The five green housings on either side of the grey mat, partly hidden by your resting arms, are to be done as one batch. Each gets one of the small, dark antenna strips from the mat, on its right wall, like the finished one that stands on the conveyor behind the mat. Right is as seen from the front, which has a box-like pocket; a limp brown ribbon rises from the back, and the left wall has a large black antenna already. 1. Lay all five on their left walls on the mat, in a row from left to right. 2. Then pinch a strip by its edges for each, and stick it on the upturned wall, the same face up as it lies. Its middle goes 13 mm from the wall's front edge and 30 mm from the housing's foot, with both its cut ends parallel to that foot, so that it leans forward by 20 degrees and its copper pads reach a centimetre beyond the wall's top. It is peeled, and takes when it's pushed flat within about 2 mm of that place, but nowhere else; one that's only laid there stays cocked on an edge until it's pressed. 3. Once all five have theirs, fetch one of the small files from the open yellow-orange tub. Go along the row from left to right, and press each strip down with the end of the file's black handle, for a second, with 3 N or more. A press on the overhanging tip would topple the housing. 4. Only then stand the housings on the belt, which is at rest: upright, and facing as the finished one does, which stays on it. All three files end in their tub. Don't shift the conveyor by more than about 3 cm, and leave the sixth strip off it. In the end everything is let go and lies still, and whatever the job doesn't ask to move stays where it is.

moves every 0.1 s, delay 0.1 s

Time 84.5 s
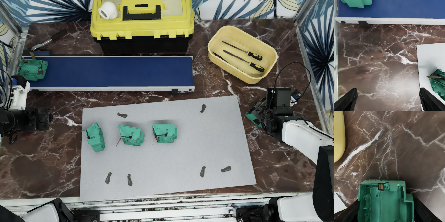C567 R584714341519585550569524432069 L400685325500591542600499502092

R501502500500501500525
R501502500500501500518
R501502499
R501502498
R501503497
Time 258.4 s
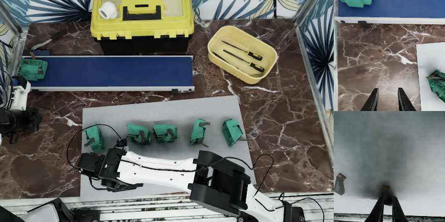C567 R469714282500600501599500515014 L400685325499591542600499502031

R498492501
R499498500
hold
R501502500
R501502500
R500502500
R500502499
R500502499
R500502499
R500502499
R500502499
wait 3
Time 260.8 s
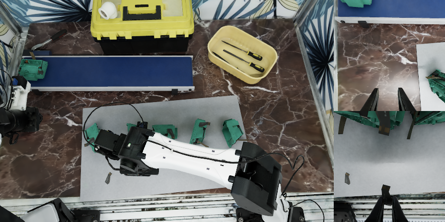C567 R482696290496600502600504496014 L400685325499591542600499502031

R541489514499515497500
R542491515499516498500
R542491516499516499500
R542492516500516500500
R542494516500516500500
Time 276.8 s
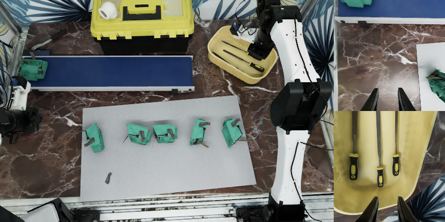C567 R580694391517595525551470581029 L400685325499591542600499502031

R501516499498501501500
R503531499496502503500
R502535498495502503500
R504540498494502504500
R505538498495503504500
R504534498495503504500
R504530498496502503500
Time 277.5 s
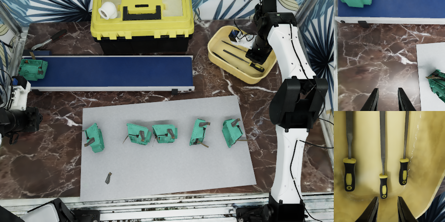C567 R581706391514597520553475581029 L400685325499591542600499502031

R502525498497502502500
R502520499498502502500
R502517499
R502514498
R502515497
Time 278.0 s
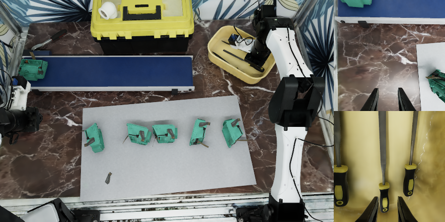C567 R582711392513597519553477581029 L400685325499591542600499502031

R502515497
R502516497
R502517495497501501500
R502516494497501501500
R502514494497501501500
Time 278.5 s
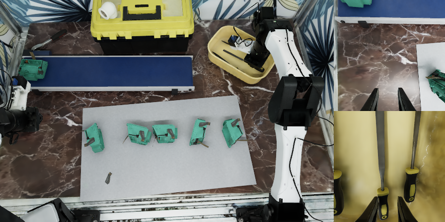C567 R582714392513597519554477581029 L400685325499591542600499502031

R501510495497501501500
R501508495
R501508495
R501506496
R501506496
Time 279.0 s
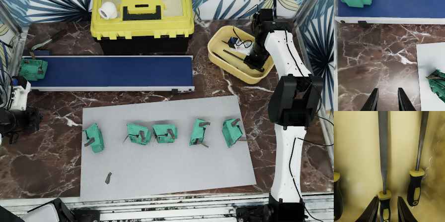C567 R582716392513598518554478581029 L400685325499591542600499502031

R501505496
R501504496
R501504496
R501504496
R501504496499501500490
R500503497499501500490
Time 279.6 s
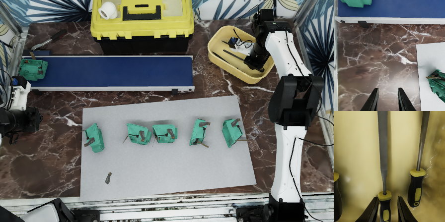C567 R582716392512598518554479581027 L400685325499591542600499502031

R501503497499501499494
R503502500
R503502500
R503502500
R503502500500500498481
R503502500500500498481
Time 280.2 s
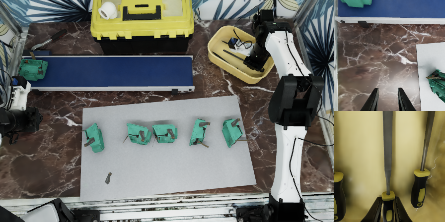C567 R582716391511598517555480581017 L400685325499591542600499502031

R503502500500500498487
R502502500500500499487
R502502500500500499487
R502485503503500498490
R503468506506501497490
R502455501506501495490
R500442496506501494490
R497430495508500493490
R495421496510499495490
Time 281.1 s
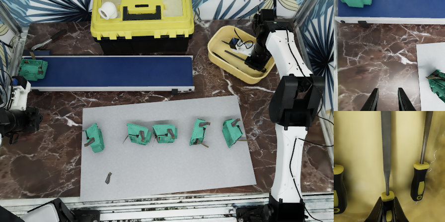C567 R583713389514598516555479581015 L400685325499591542600499502031

R493433498510499496490
R494451499508499498490
R496467500506499498490
R497476500504499499490
R497475501504499499490
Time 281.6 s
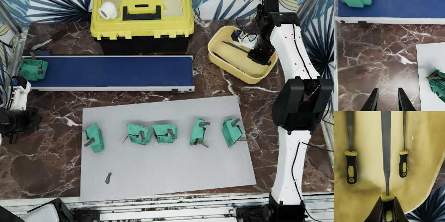C567 R582701388517596520554473580015 L400685325499591542600499502031

R497474503505499499490
R497474504506499499490
R497476505506499500490
R498482505505500500490
R500492504
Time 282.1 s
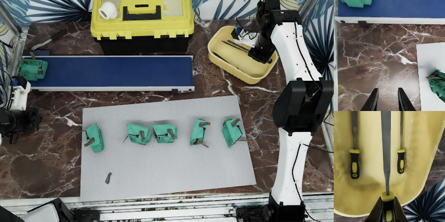C567 R582696388518596523554471579015 L400685325499591542600499502031

R500502501
R500507499
R500507499
R500507499
R500507499
R500507499
R500507499
R500506499
R500506499
R500506499
R500506499
R500506499
R500506499
R500504500
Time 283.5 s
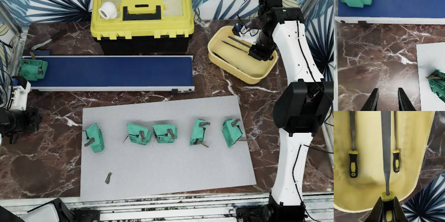C567 R581694389518595525554469578015 L400685325499591542600499502031

R500502500
hold
R500498501
R500498501
R487486497503500504490
R474474493506500508490
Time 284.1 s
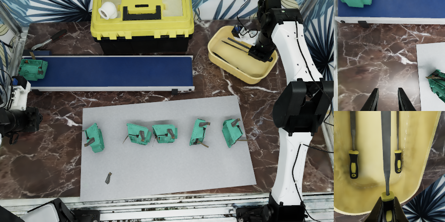C567 R581695389518595524554470579015 L400685325499591542600499502031

R463469486507499511490
R457458483510498513490
R456452484513498514490
R458456485513499514490
R458463485512499514490
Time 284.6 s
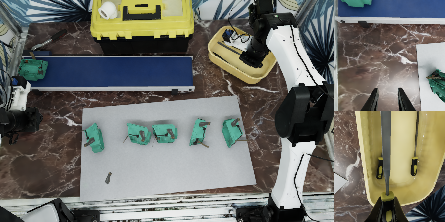C567 R569691380509596525555475579015 L400685325499591542600499502031

R457469485510499514490
R468474491509499511490
R467473491510499512490
R465473488510499512490
R460472483510499514490
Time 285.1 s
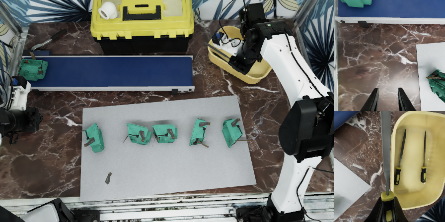C567 R557686372498595530557477579015 L400685325499591542600499502031

R466471489510499512490
R466472490510499513490
R465474489510499513490
R460476483510499514490
R466476488509499512490
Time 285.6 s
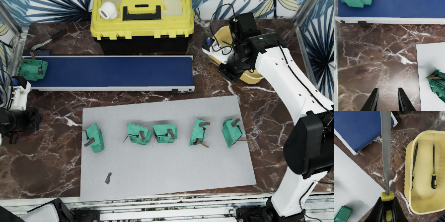C567 R545684364488593534558479579015 L400685325499591542600499502031

R465475489510499513490
R464475490511499514490
R459478484510499515490
R466477489509499513490
R464475490510499514490
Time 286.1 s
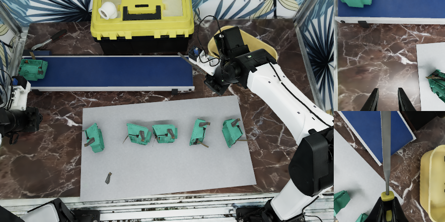C567 R532682356478590538558481579015 L400685325499591542600499502031

R464476490511499515490
R459478484511499515490
R466477489510499513490
R465475491510499514490
R464475491510500515490
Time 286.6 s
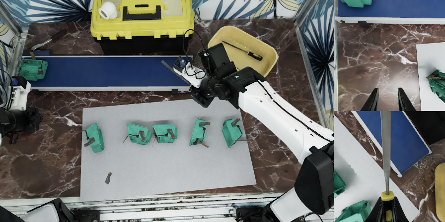C567 R519682348468585541558483580014 L400685325499591542600499502031

R460477485510499516490
R467476489510499514490
R467475490510499515490
R465473491511500516490
R460474487511500517490
